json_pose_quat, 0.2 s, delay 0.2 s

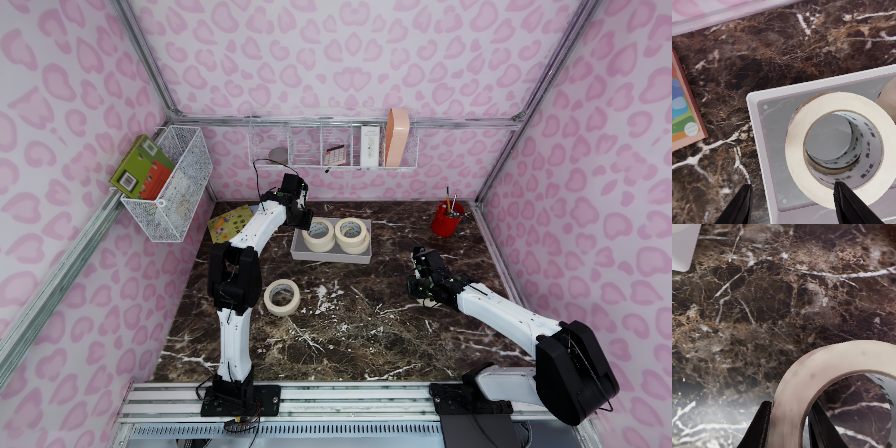R 298 -199 80, 51 4 -86, 10 -99 1, 25. L 514 174 131, 46 -13 -88, -25 -97 1, 56. Camera -115 58 880, 64 -1 -77, -1 -100 0
{"right": {"position": [0.298, -0.199, 0.080], "rotation": [0.009, -0.962, -0.051, -0.267], "gripper": 0.025}, "left": {"position": [0.514, 0.174, 0.131], "rotation": [0.036, 0.961, -0.121, 0.244], "gripper": 0.056}}

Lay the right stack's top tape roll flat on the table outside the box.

{"right": {"position": [0.304, -0.206, 0.068], "rotation": [0.010, -0.953, -0.042, -0.299], "gripper": 0.000}, "left": {"position": [0.520, 0.168, 0.119], "rotation": [0.027, 0.965, -0.127, 0.228], "gripper": 0.057}}
